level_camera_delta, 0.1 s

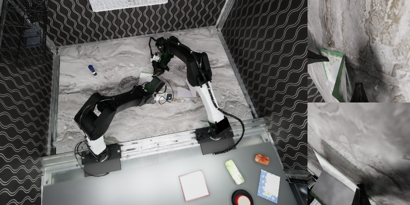R 4 880 531, -46 81 -36, 82 55 18, 0. L -13 850 403, 8 85 52, -14 52 -84, 0. Camera 889, 0 93 37, 100 0 0

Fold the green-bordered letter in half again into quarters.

R503513495499499496500 L505479521495501502500
